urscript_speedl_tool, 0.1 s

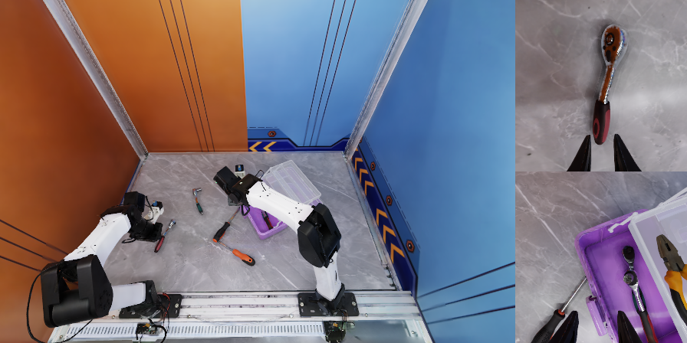R -60 724 485, 0 84 54, 100 -4 8, 37. L -405 816 358, 3 99 16, 99 -1 -13, 21. Camera 883, 0 76 65, 100 0 0

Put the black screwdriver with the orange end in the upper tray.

speedl(in_tool([-0.062, -0.065, -0.020, -0.08, 0.02, 0.23]), a=5) # right
rq_move(157) # right
speedl(in_tool([0.000, 0.000, 0.000, 0.00, 0.00, 0.00]), a=5) # left
rq_move(199) # left
